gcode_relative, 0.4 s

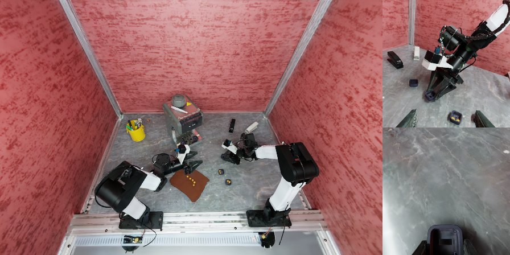R 335 -148 26, 26 64 -72, 92 -39 -2, 30. L 247 34 173, 37 -93 -3, -91 -37 18, 53. Camera -139 79 870, 64 -2 -77, -2 -100 1

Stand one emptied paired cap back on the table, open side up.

T1 G91 G1 X0.2 Y-0.7 Z-5.9 A0.0 B0.1 C0.0 S19.0
T2 G91 G1 X0.0 Y0.0 Z0.0 A0.0 B0.0 C0.0 S54.0
